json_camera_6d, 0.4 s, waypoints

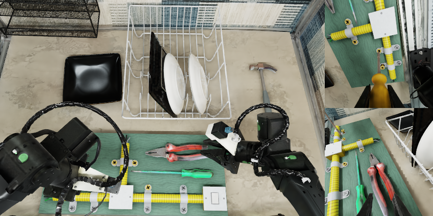R 122 109 764, -82 -2 58, 35 -81 47, 30. L -197 169 662, 5 37 93, -22 91 -35, 24. Camera 881, 2 -42 -91
{"right": {"position": [0.122, 0.109, 0.764], "rotation": [-0.458, -0.590, -0.664, 0.355, -0.807, 0.473], "gripper": 0.030}, "left": {"position": [-0.197, 0.169, 0.662], "rotation": [0.974, 0.190, -0.123, -0.222, 0.911, -0.348], "gripper": 0.024}}

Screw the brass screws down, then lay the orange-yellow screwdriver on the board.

{"right": {"position": [0.122, 0.109, 0.764], "rotation": [-0.458, -0.591, -0.664, 0.354, -0.807, 0.473], "gripper": 0.030}, "left": {"position": [-0.198, 0.167, 0.658], "rotation": [0.974, 0.188, -0.123, -0.218, 0.920, -0.325], "gripper": 0.000}}
